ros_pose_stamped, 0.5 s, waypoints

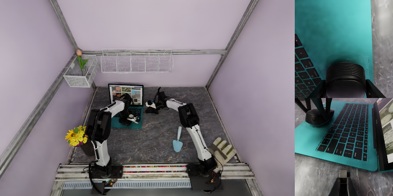R 447 47 14, -15 88 -45, 99 17 0, 13. L 343 207 39, 1 -1 -100, -95 30 -1, 58. Camera -122 51 900, 63 -1 -78, -1 -100 0
right_pose: {position: {x: 0.4472, y: 0.0471, z: 0.0139}, orientation: {x: -0.550, y: -0.650, z: -0.337, w: 0.401}}
right_gripper: {position: 0.0126}
left_pose: {position: {x: 0.3428, y: 0.2072, z: 0.0391}, orientation: {x: -0.593, y: 0.806, z: -0.006, w: 0.003}}
left_gripper: {position: 0.0584}

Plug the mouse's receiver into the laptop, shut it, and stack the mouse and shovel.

right_pose: {position: {x: 0.4508, y: 0.0502, z: 0.0157}, orientation: {x: -0.548, y: -0.654, z: -0.342, w: 0.394}}
right_gripper: {position: 0.0000}
left_pose: {position: {x: 0.3372, y: 0.2116, z: 0.0099}, orientation: {x: -0.587, y: 0.810, z: 0.009, w: -0.004}}
left_gripper: {position: 0.0184}
